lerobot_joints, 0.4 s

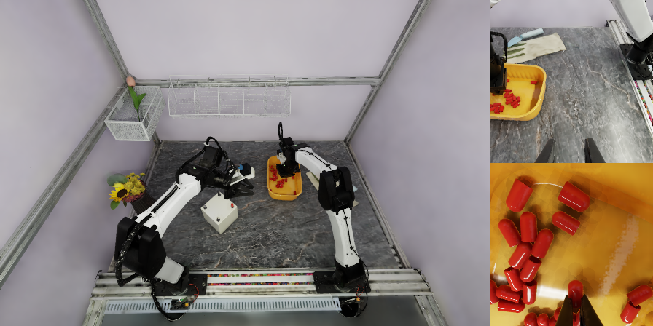R joints 18 135 114 -59 0 2, 479 -152 22, 16 5 -99, 26 -97 -1, 8. L joints -24 86 74 -43 54 50, 267 37 235, -4 -87 -49, -100 4 1, 22. Camera -124 60 877, 63 -1 -78, -2 -100 0
{"right_j1.pos": 18.0, "right_j2.pos": 135.3, "right_j3.pos": 114.2, "right_j4.pos": -58.9, "right_j5.pos": 0.1, "right_j6.pos": 2.0, "right_grip.pos": 9, "left_j1.pos": -23.8, "left_j2.pos": 86.5, "left_j3.pos": 73.9, "left_j4.pos": -43.3, "left_j5.pos": 54.5, "left_j6.pos": 50.3, "left_grip.pos": 24}

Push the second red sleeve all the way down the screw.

{"right_j1.pos": 18.6, "right_j2.pos": 130.0, "right_j3.pos": 123.0, "right_j4.pos": -68.5, "right_j5.pos": -2.5, "right_j6.pos": -0.1, "right_grip.pos": 4, "left_j1.pos": -23.8, "left_j2.pos": 86.5, "left_j3.pos": 73.9, "left_j4.pos": -43.3, "left_j5.pos": 54.5, "left_j6.pos": 50.3, "left_grip.pos": 24}
